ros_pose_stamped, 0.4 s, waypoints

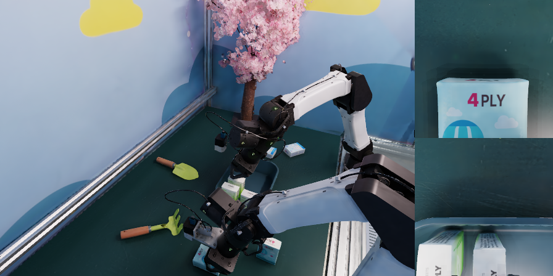R 359 15 102, 44 -1 -90, 1 -100 1, 35. L 311 269 20, 38 3 -93, 7 -100 0, 44. Camera 157 611 651, 38 -74 -56, -89 -46 0
right_pose: {position: {x: 0.3594, y: 0.0152, z: 0.1023}, orientation: {x: 0.974, y: 0.004, z: 0.225, w: 0.004}}
right_gripper: {position: 0.0347}
left_pose: {position: {x: 0.3114, y: 0.2694, z: 0.0200}, orientation: {x: -0.981, y: -0.033, z: -0.192, w: 0.007}}
left_gripper: {position: 0.0438}

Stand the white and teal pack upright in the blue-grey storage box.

right_pose: {position: {x: 0.3062, y: -0.0157, z: 0.1894}, orientation: {x: 0.946, y: -0.049, z: 0.217, w: -0.236}}
right_gripper: {position: 0.0505}
left_pose: {position: {x: 0.3138, y: 0.2374, z: 0.1323}, orientation: {x: -0.960, y: 0.096, z: -0.250, w: -0.077}}
left_gripper: {position: 0.0418}
